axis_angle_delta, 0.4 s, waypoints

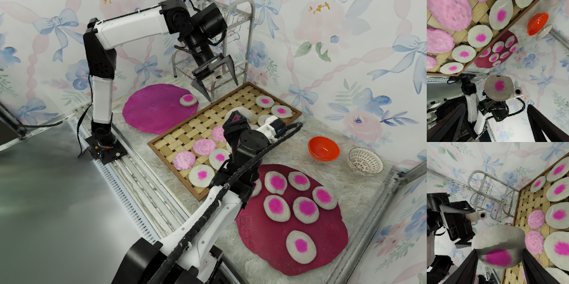R 310 -121 245, 67 74 -10, 27 -37 -89, 62. L 338 -17 286, -3 -76 -65, 76 -44 48, 92. Camera -20 -375 672, 41 46 -79, 74 -67 0

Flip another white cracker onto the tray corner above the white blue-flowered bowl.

right position: -2.2 3.3 1.9; rotation: 0.62 -0.21 0.76 8.9; gripper: 5.1
left position: -2.5 -2.0 1.4; rotation: -0.10 0.93 -0.36 8.1; gripper: 9.3
